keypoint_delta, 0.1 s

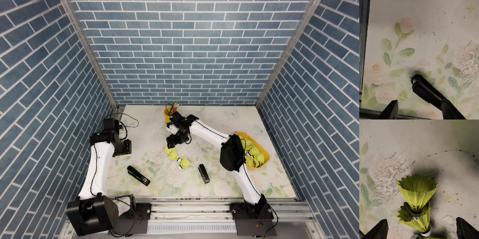R -30 789 462, -36 93 -1, 76 30 58, 78. L -287 694 368, -5 95 30, 99 0 17, 52. Camera 883, 0 77 64, 100 0 0

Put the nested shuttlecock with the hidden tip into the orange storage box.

R467506495514518523534497519 L500500500504500501495500500
